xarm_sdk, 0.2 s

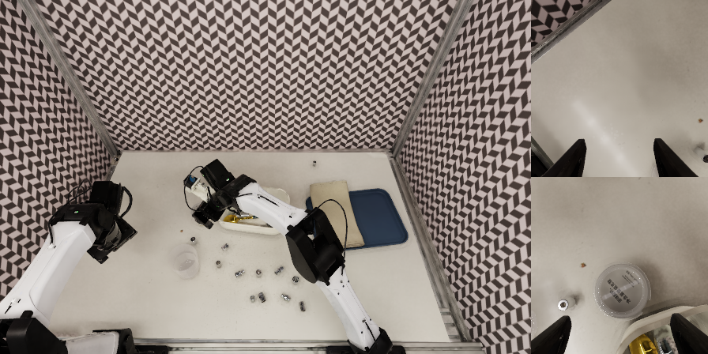R 403 138 98, 26 54 -80, 90 -44 0, 90. L 252 364 153, 22 32 -92, 80 -60 -1, 59. Camera -111 -60 877, 64 1 -77, 0 -100 -1
right.set_servo_cartesian([403.5, 138.2, 97.8, 179.9, -36.9, 64.2])
right.set_gripper_position(848)
left.set_servo_cartesian([251.6, 364.0, 153.1, -179.2, -23.0, 53.0])
left.set_gripper_position(554)

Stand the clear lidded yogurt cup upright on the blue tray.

right.set_servo_cartesian([412.3, 150.9, 80.4, 180.5, -39.3, 76.0])
right.set_gripper_position(850)
left.set_servo_cartesian([251.9, 364.0, 153.2, -179.2, -23.1, 53.0])
left.set_gripper_position(557)
